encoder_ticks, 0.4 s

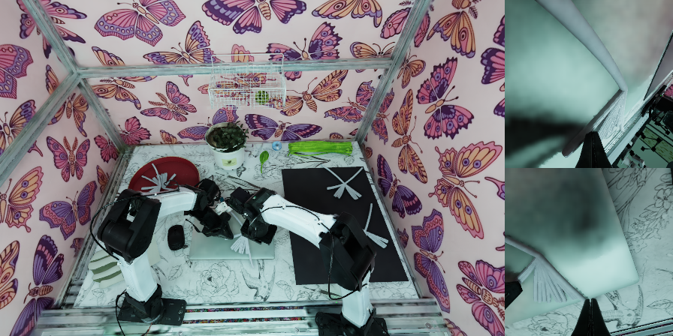R joints 52 113 88 -65 0 74, 227 -10 72, 0 1 -100, -36 -93 -1, 0. L joints -20 107 59 -42 42 -14, 249 93 31, -23 -63 -74, -1 -76 65, 0. Camera -102 -29 881, 62 6 -78, 8 -100 -2
2643,3329,3049,1308,2053,2886,0,1816,3264,2719,1568,2521,1883,0

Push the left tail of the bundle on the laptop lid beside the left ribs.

2567,3256,2956,1327,2060,2816,28,1817,3220,2773,1461,2484,1877,0
